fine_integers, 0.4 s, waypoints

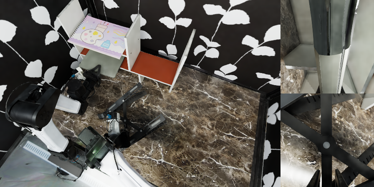R 194 94 123, 58 -8 -81, 42 -82 38, 23. L 435 371 138, 100 5 -4, 4 0 100, 12. Camera 134 -8 783, 36 16 -92, 41 -91 0
19369,9365,12344,26571,7885,8214,2330,43480,37134,13817,12139,12723,12255,1243

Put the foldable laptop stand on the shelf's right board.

23305,5557,15835,24998,15110,7712,0,43483,37244,12492,12461,12933,11876,5212
